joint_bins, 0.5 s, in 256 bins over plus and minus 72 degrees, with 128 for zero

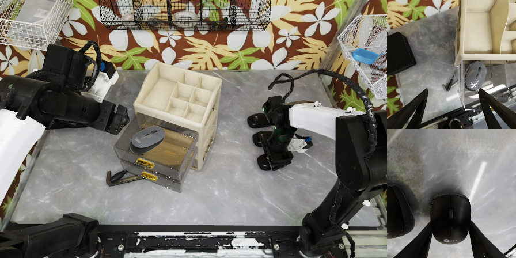R joints 11 97 57 -51 0 91, 267 -246 26, -2 -1 -100, -99 -17 2, 59. L joints -16 64 80 -71 3 5, 251 225 280, 53 -20 -82, -38 -93 -1, 91. Camera -149 17 761, 60 0 -80, 0 -100 0

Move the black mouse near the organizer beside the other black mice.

128 127 128 127 128 127 208 128 128 128 128 128 128 246
